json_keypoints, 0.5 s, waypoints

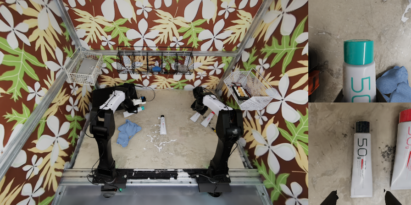R 433 -298 88, 25 -23 -94, -69 -72 -1, 59. L 417 183 113, 10 -32 -94, -94 -35 2, 35. Camera -126 51 886, 63 -1 -78, 0 -100 1
{"right": {"points": [403.0, -271.0, 200.9, 460.9, -269.7, 88.5, 406.1, -327.0, 87.7]}, "left": {"points": [405.7, 221.4, 226.1, 391.6, 173.6, 113.5, 442.9, 192.7, 112.3]}}

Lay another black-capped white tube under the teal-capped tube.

{"right": {"points": [404.0, -276.7, 203.3, 460.7, -277.2, 90.2, 404.1, -333.4, 90.3]}, "left": {"points": [405.7, 221.9, 228.1, 394.1, 175.1, 115.4, 441.3, 192.9, 114.4]}}
